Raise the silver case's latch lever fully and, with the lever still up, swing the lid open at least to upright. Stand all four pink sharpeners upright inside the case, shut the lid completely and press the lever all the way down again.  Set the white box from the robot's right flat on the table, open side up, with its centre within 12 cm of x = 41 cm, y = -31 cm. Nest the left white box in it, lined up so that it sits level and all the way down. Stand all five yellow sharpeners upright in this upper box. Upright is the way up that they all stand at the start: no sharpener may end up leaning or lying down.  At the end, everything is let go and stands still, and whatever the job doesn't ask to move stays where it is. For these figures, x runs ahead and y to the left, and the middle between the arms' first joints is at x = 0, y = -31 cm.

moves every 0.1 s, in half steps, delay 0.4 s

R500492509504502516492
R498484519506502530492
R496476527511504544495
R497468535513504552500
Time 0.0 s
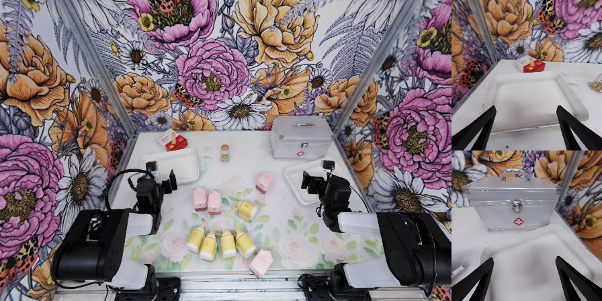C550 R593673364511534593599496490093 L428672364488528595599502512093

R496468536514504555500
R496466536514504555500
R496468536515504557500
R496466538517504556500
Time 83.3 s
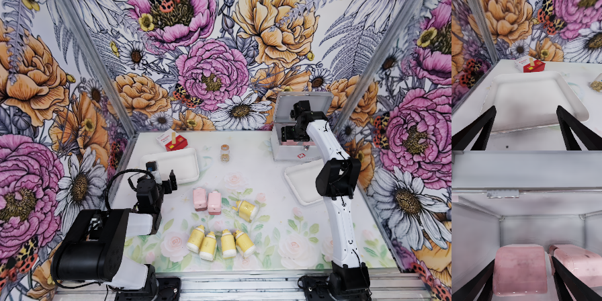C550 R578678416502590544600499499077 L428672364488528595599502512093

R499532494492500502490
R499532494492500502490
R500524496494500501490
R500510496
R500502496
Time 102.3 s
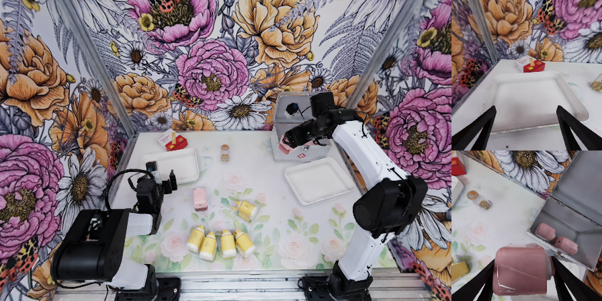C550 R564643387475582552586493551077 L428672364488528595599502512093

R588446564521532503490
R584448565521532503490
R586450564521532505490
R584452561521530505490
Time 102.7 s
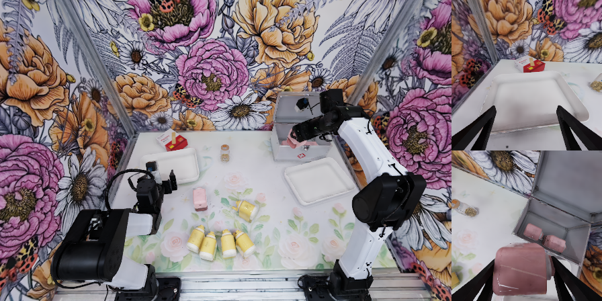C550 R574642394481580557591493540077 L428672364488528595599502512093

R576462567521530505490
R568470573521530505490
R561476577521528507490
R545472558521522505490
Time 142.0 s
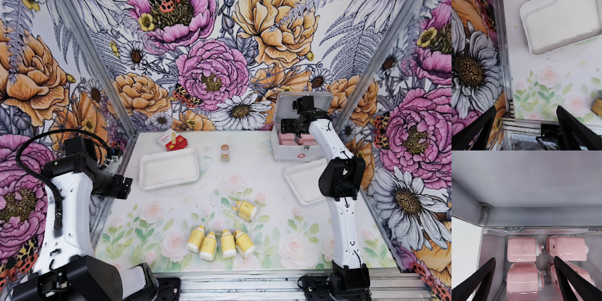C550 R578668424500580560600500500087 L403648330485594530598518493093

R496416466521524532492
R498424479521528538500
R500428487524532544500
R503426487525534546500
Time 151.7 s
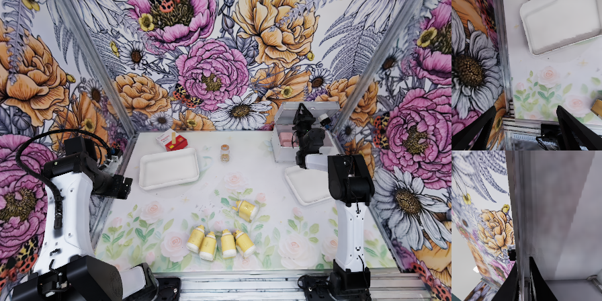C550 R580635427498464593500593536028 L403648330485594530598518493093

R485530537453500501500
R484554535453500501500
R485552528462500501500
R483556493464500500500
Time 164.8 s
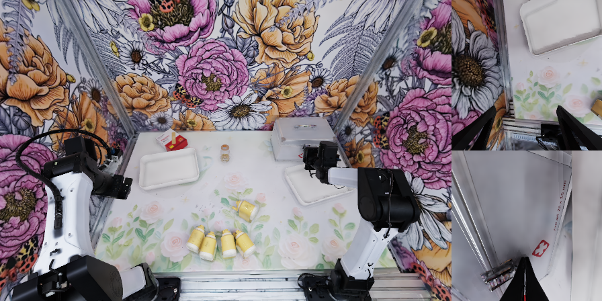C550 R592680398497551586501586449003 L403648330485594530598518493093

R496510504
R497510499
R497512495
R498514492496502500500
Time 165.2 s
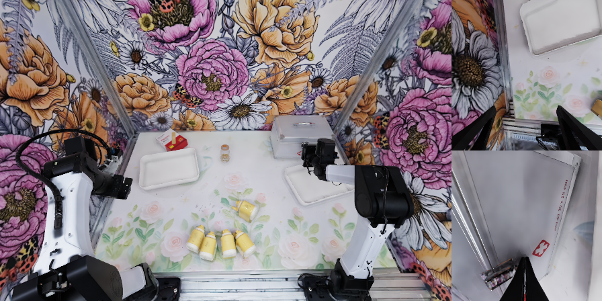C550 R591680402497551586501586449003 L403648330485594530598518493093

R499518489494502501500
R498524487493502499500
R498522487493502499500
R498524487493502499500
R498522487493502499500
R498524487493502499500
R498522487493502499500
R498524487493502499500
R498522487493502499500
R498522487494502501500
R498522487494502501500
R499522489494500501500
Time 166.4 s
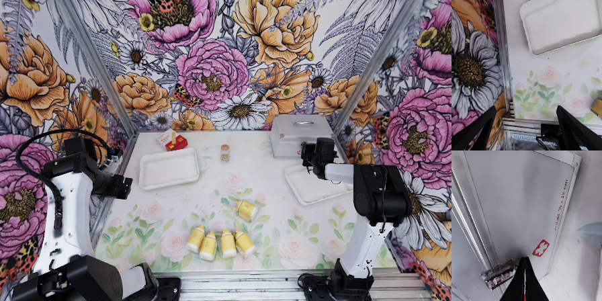C550 R591680403498551586501586449003 L403648330485594530598518493093

R499522489494500501500
R501522488492500502500
R499522489492500502500
R499522489491500500500
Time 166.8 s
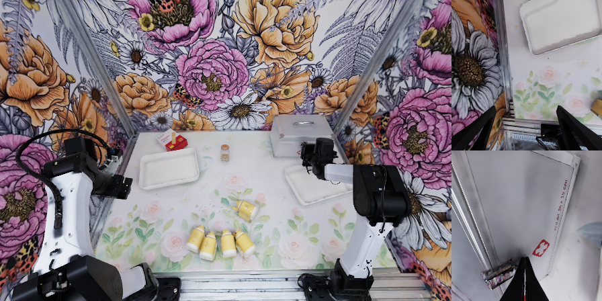C550 R591680403499550587500587450003 L403648330485594530598518493093

R499522489491500500500
R500520491491500500500
R502518490493500499500
R501516493493500499500
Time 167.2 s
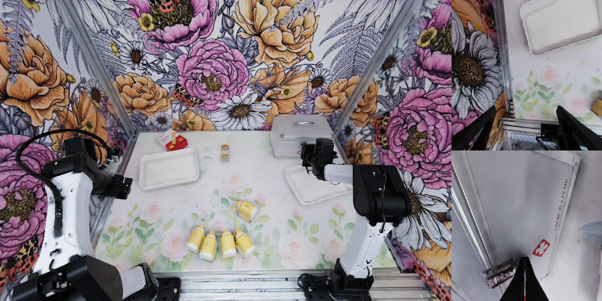C550 R591680403499550587500587450003 L403648330485594530598518493093

R502510495
R501506497
hold
hold
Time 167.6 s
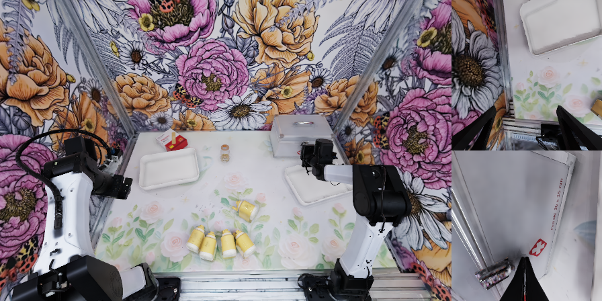C550 R590682402499551586500586449003 L403648330485594530598518493093

R501496502
R501496502
R503488474
R502480445
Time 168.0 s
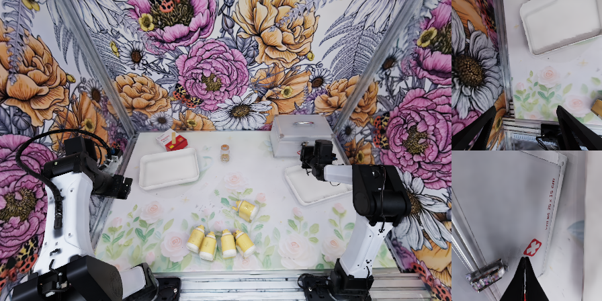C550 R590683401499553585500585447003 L403648330485594530598518493093

R502476445
R508428440506498499500
R513394440505498497500
R524402423491492496500
R536422420477490494500
R534464434472490494500
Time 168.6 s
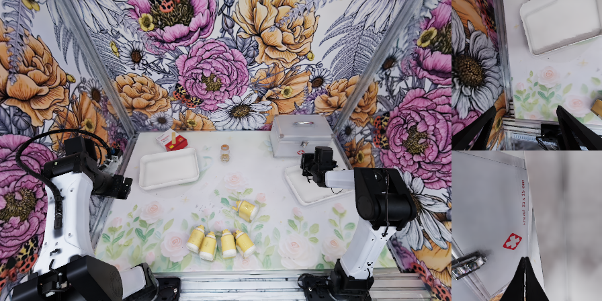C550 R590687392499558581500581442003 L403648330485594530598518493093

R530484431463488494500
R528482426459484494500
R524470437469486496500
R530458431469486496500
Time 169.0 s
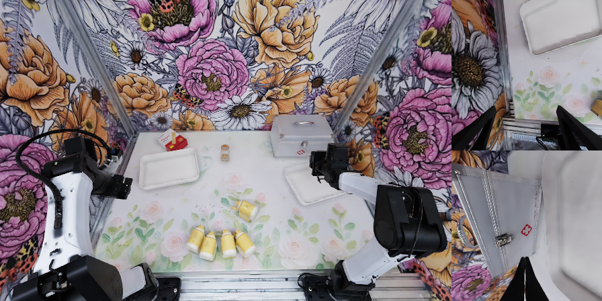C550 R594673383499560580503580440003 L403648330485594530598518493093

R530464420464484496500
R524470432470486497500
R527474424467484496537
R527478415463482498537
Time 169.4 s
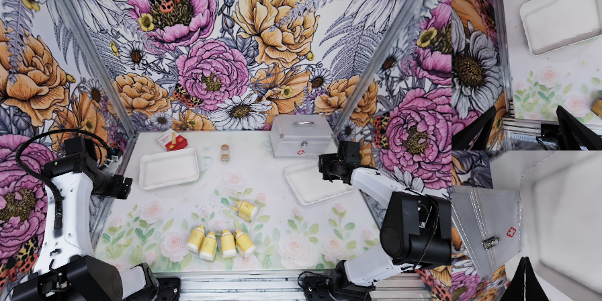C550 R600673374498575566509566425003 L403648330485594530598518493093

R522478428470484499520
R527480424468484498500
R527486415463482498500
R523486426469484500500
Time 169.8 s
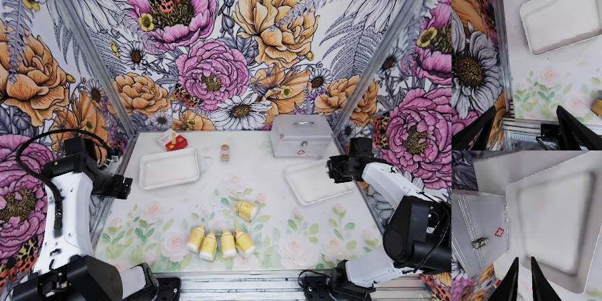C550 R605672364497585552514552416030 L403648330485594530598518493093

R526502427467484501500
R522520428465484502500
R516522443471488501500
R510526462482492500490
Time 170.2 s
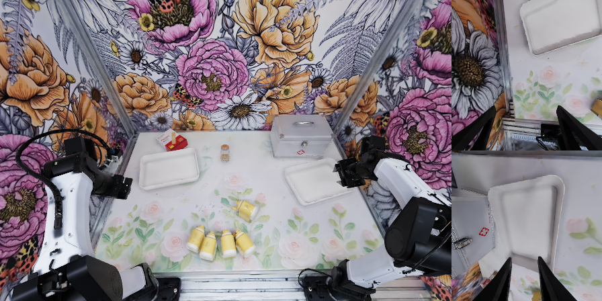C550 R611669354496592538521538410040 L403648330485594530598518493093

R504526480490494498490
R503532487493498499494
R503536492
R503530496
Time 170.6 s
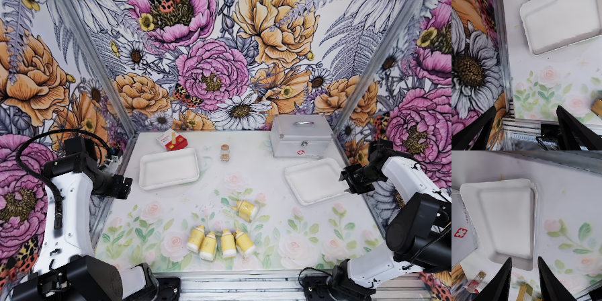C550 R614673346493597524526525407038 L403648330485594530598518493093

R504524498
R504518498
R503518496
R503520496
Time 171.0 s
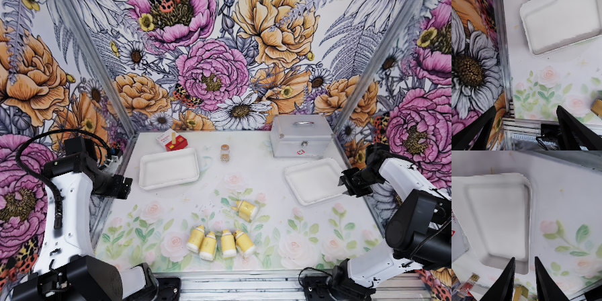C550 R614677345493598520528521406030 L403648330485594530598518493093

R503520496
R503514496
R502506495
R502502495
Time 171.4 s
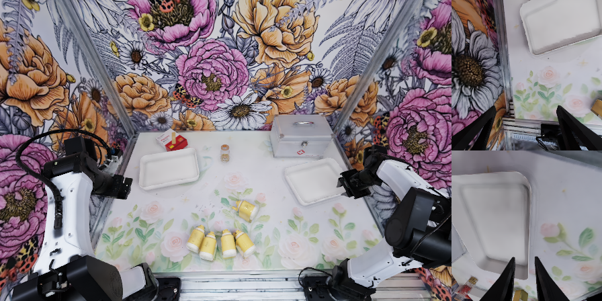C550 R615680345493598521528522407030 L403648330485594530598518493093

R501502493
R501502493
R500502491
R500500491
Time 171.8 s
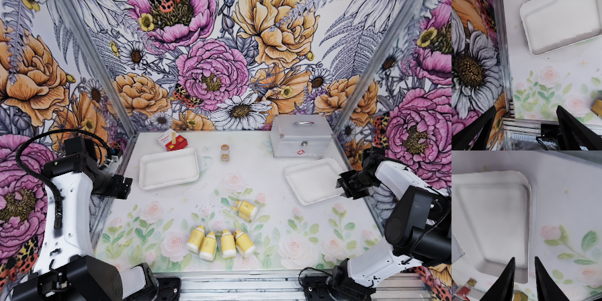C550 R615682346493598521528522407030 L403648330485594530598518493093

R499500494
R500498496
R501496497
R499496498
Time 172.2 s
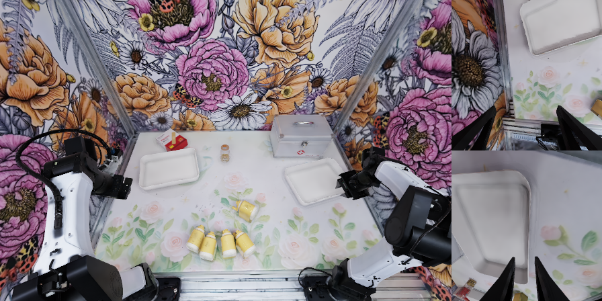C550 R615683345493598520528522407030 L403648330485594530598518493093

R497514499
R496528502
R496538506
R501528511
R503526514
R503526514
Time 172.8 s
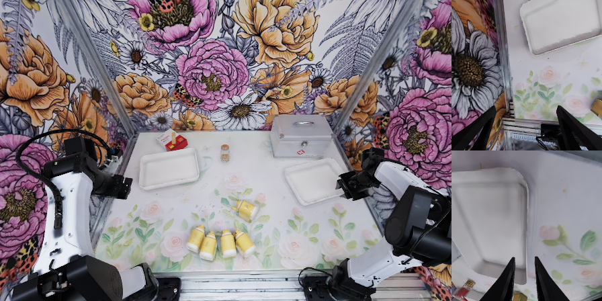C550 R615684344493598519528520406030 L403648330485594530598518493093

R499528512
R501528511
R499526512
R499524512
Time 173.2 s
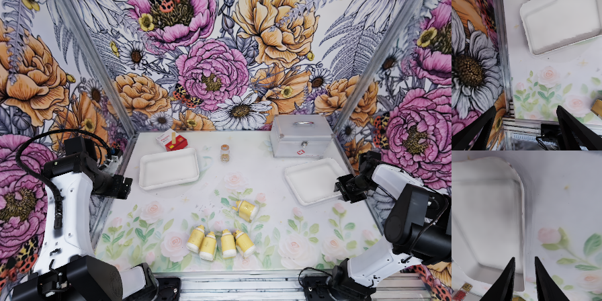C550 R615687344493598519528520406030 L403648330485594530598518493093

R499524512
R498518510
R498512510
R497508508
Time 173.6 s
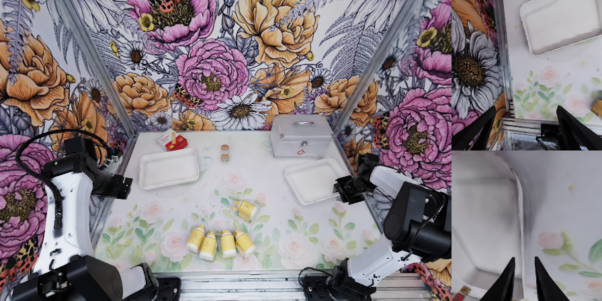C550 R615691344493598519527520406030 L403648330485594530598518493093

R497508508
R496508506500500500470
R496508504500500500470
R497504504500502500488
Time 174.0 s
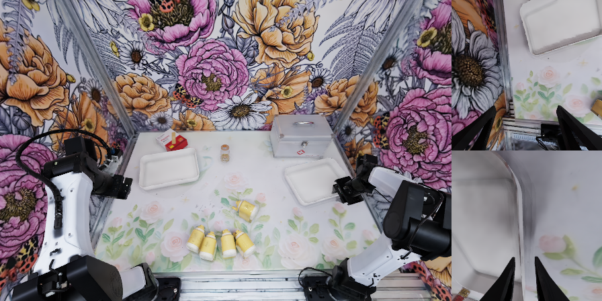C550 R615692345493598520527521406030 L403648330485594530598518493093

R498504501
R498504501
hold
R498504501
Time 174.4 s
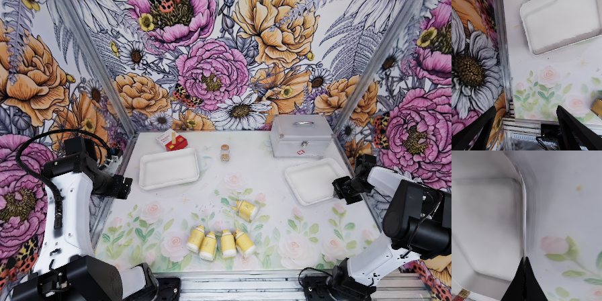C550 R615693345494598520527521406002 L403648330485594530598518493093

hold
hold
hold
hold
hold
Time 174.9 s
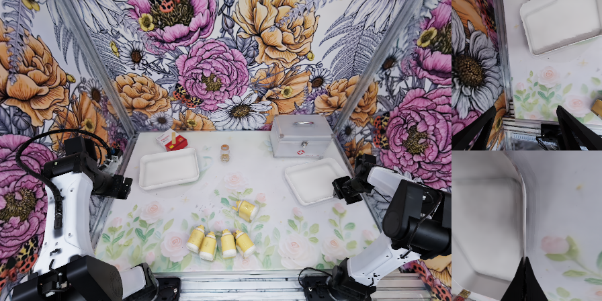C550 R615693346494598520527521406002 L403648330485594530598518493093

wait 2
R499454507506498499499
R499406512512498496499
R474404497508498498499
R450406485509498500499
R436426474507500501499
R426448468505502502499
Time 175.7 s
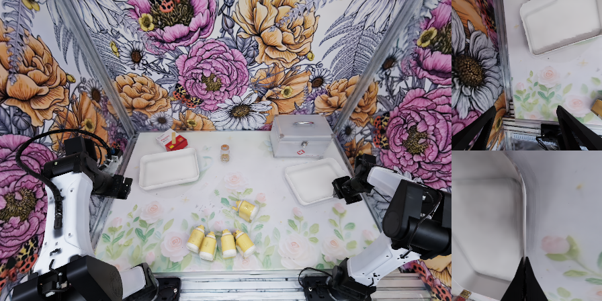C550 R614693345494598520526520406002 L403648330485594530598518493093

R420464466504504503499
R421466472508504503499
R420462484513506503499
R421458495514510502499
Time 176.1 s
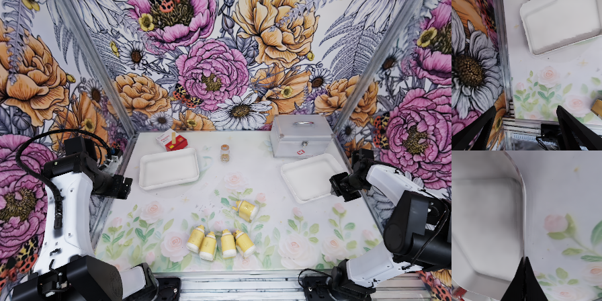C550 R606684344494598521529522407002 L403648330485594530598518493093

R423458503516512501499
R421462517514516502499
R425466529513520504499
R426468539512522505499
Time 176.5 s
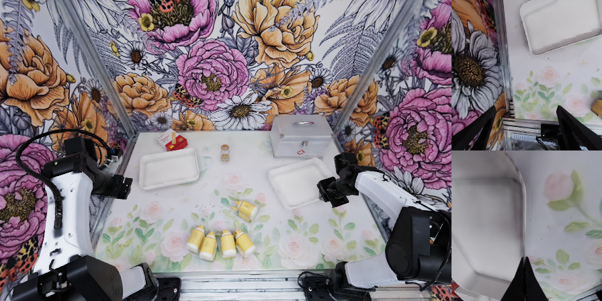C550 R592683338493598519531520407002 L403648330485594530598518493093

R447468542513522503499
R443468546513522503499
R438466546513524504499
R423466547513524504499
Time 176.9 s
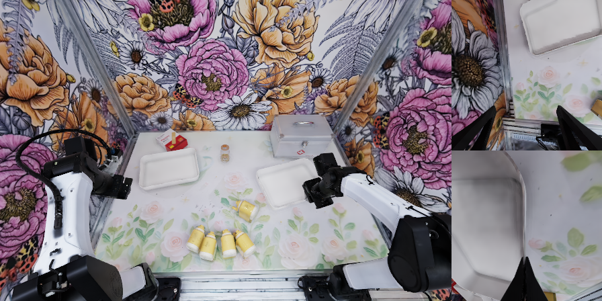C550 R578683337493598519529520406002 L403648330485594530598518493093

R441466543513522504499
R441468538511524504499
R436470534507524501499
R431472532504522500499
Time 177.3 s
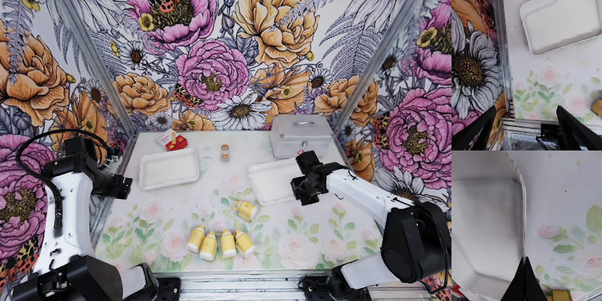C550 R567683340495598519522520404002 L403648330485594530598518493093

R424476536504510500499
R430478539505502502499
R450476538507498501499
R450476547511486504499
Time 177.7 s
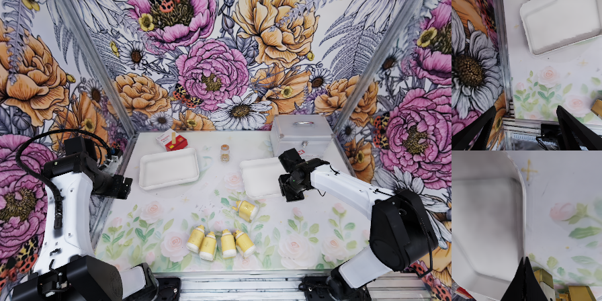C550 R555683343496598520515520403002 L403648330485594530598518493093

R449476555513478504499
R455474554514478506499
R468488538511480504499
R483498520506484504499
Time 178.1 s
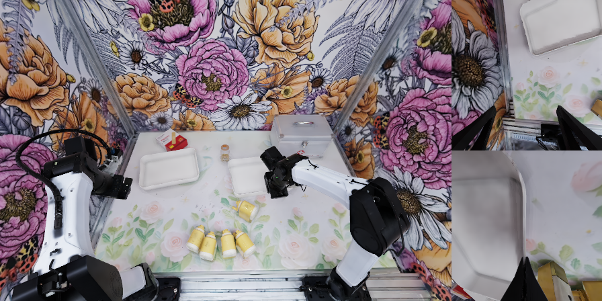C550 R543685347496598519515519403002 L403648330485594530598518493093

R489506510504488503499
R492508506501490502499
R493502504501492502499
R492500506502494504499
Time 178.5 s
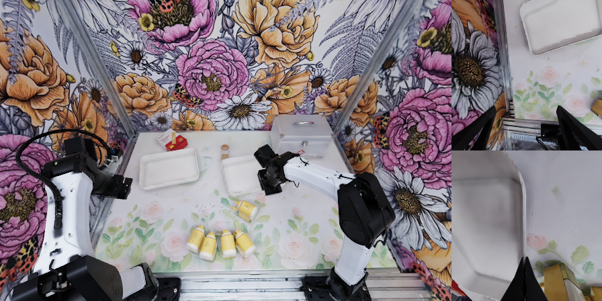C550 R538687351495598520523521405002 L403648330485594530598518493093

R493496508504494504499
R493498508504494504499
R493500508504494504499
R495502507502496504499
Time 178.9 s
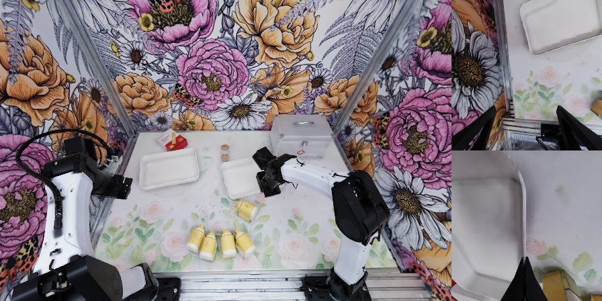C550 R538691351495598519526519405002 L403648330485594530598518493093

R496506504
R499502503
hold
hold
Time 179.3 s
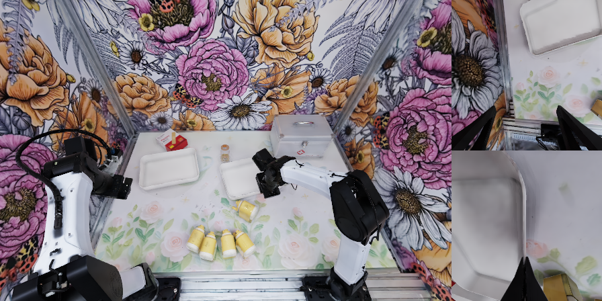C550 R538693351494598520526520406002 L403648330485594530598518493093

hold
R501502502500496500524
R501502502500496500524
R500500500500498500517
R502494499
R502490499
R502492499
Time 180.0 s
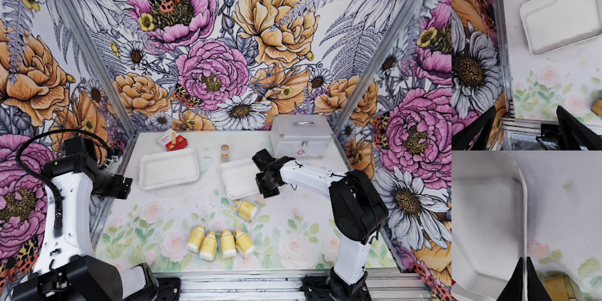C550 R537693352494598520527521406008 L403648330485594530598518493093

R499492498
R499492498
R500492500
R501490502
R499490503
R498492501
R498492501
R499492503
R499492503
R500462500 L507504510498510501500
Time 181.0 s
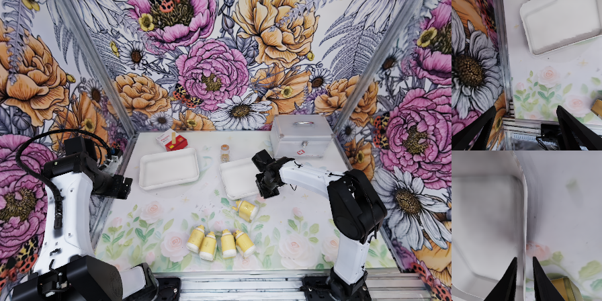C550 R537694352494598520528521406024 L403648330485594530598518493093

R502436495 L514508520496520504500
R502414495 L520512526494528505500
R510406488500498500500 L523514533493534508500
R521412480499496498500 L522510536494536510500
R527434473496494496500 L517506534496534511500
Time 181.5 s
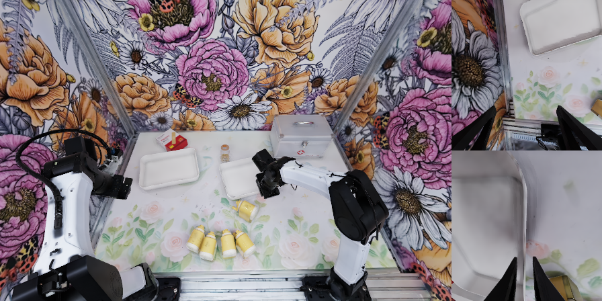C550 R537692351494598520528521406024 L403648330485594530598518492093

R543450465496490493500 L516502537496534511500
R560458463499486489500 L516502537498534510500
R567466464501484488500 L516502537498534510500
R575474458501482488500 L518504536496534511500
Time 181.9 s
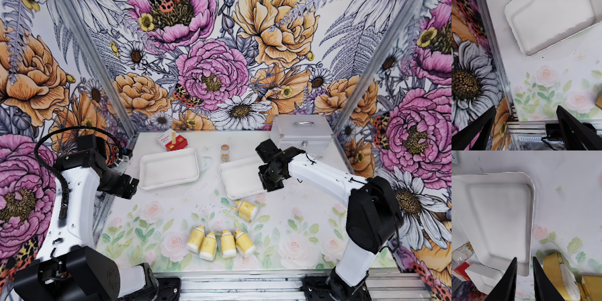C550 R538677351491597523528525407024 L407652333488595527595519476093

R580482458502478486500 L518504536496536511500
R582486459502478486500 L521504537496536509500
R582484459504476485500 L520508535497536508460
R581484460504476485500 L520510535497536508460
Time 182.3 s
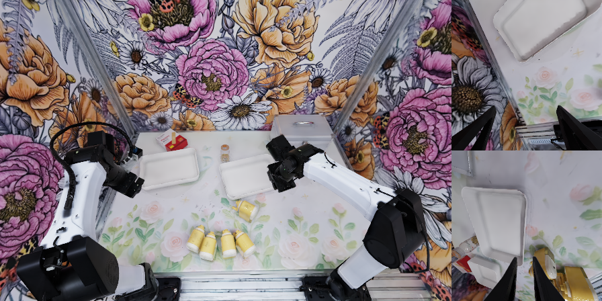C550 R545668346492597524534526409024 L410653337488596526589522461093

R579486461504474485500 L519510533497536508465
R581490460503474483500 L519512533497536508486
R581494460503474483500 L520514535497536508493
R578496459501474484500 L519514533497536508500
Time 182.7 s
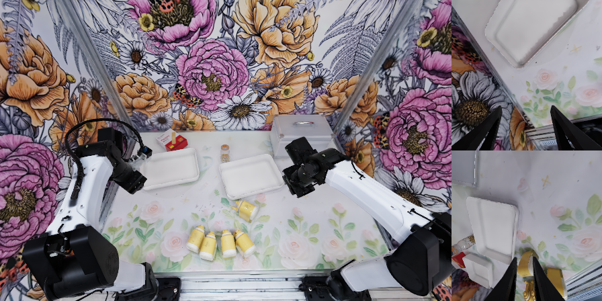C550 R557662339493596527542527413024 L413655342489596525581523446064

R578498459501474484500 L520514535497538508500
R578500459500472487500 L519514533497538508500
R575502458500470487500 L519516533499538507500
R572502457500470487500 L521516532498538505500
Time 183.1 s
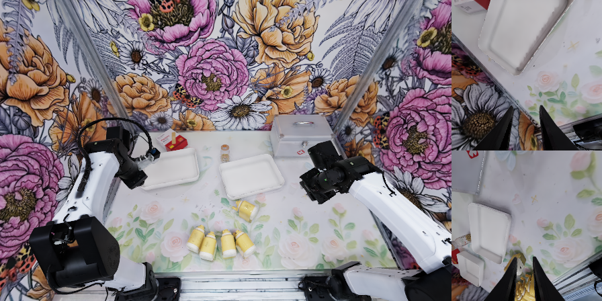C550 R569659333495595530550528418024 L415658345490597524572524434040

R569500459500468487500 L521518532496538506500
R567502460499468489500 L523518533496538506500
R543506474498472492500 L527522536496542506500
R514512488496476496500 L529524539496546506500
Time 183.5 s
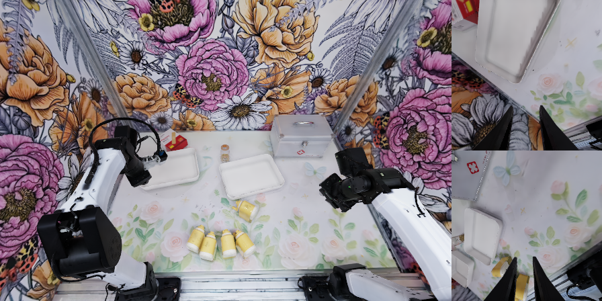C550 R584655326499594534559527424025 L419661349492597523557524421040

R496514500495480498500 L527538540496546506500
R493514504496488500500 L524548539496544506500
R496514504496492502500 L519538529497532504500
R496514506496494502500 L513542518498520501490
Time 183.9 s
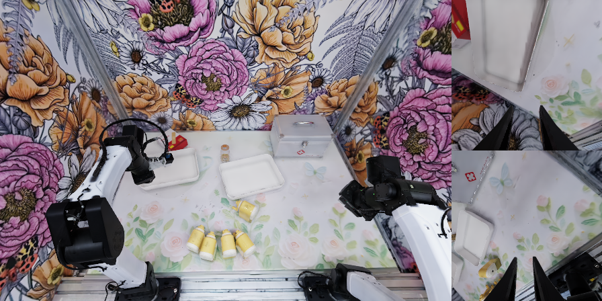C550 R596653320502593536566525429025 L422665353493597522541523412040

R496512506 L510544511498512501490
R499508507 L509548504497508499494
R501502506 L509550504496508497500
R501500506 L508542503497506499500
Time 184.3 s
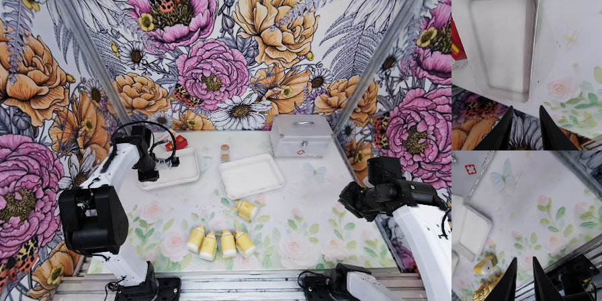C550 R595654319501594535570524433025 L424670359493597521524522406038

R503498505 L508536503497506499500
L510534502
L510534502496504497500
L509536500495504498500
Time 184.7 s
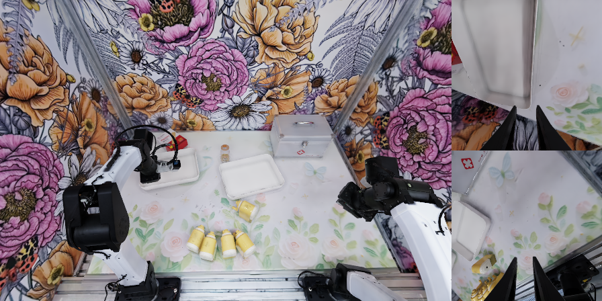C550 R595655320499594533571524434025 L424676360493597522522523405031

L510534497495504498500
L509526496495504498500
L510522493495504498500
L508518494495504498500
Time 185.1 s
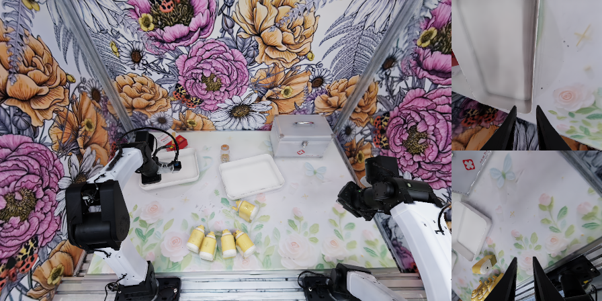C550 R595655320499594534571524434025 L424679361493597523521524405031

L510518493495504498500
L510518493495504498500
L509518491495504498500
L509516491495504498500
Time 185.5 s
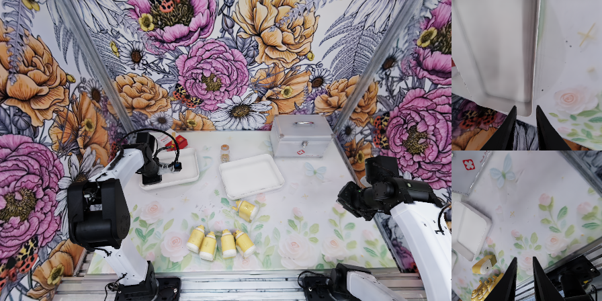C550 R595655320499594534571524434025 L424680361493597523521524405030

L506510495
L504504500
hold
hold
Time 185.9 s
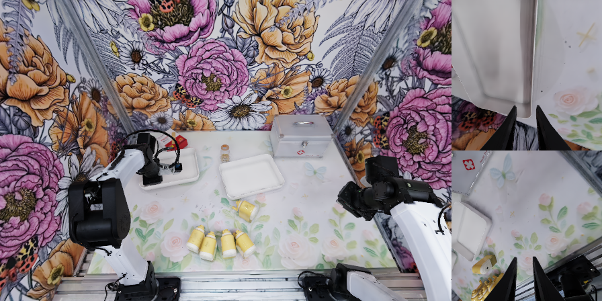C550 R595655320499594534571524434025 L425681361494597522520523405030

hold
hold
hold
hold
